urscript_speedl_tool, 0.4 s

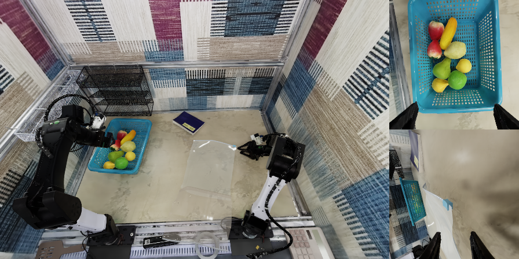R 249 839 504, -78 53 34, 49 85 -21, 36. L -431 632 436, 6 91 41, 99 0 -14, 92. Camera 883, -2 79 62, 100 2 0

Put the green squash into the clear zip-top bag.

speedl(in_tool([-0.004, -0.045, -0.036, -0.28, -0.01, -0.61]), a=5) # right
rq_move(155) # right
speedl(in_tool([0.000, 0.000, 0.000, 0.00, 0.00, 0.00]), a=5) # left
rq_move(0) # left
